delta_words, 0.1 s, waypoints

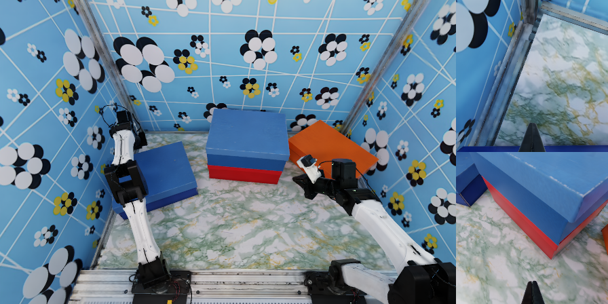R 261 693 431, -59 56 58, 72 4 69, 0. L -438 780 682, -17 87 46, 94 0 35, 0. Camera 885, 0 77 63, 100 0 0

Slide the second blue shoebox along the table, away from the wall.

R left 45 down 3 away 8 tipaway 2 ccw 6 tipleft 2 open 1 L right 6 down 27 near 9 tipnear 2 tipright 1
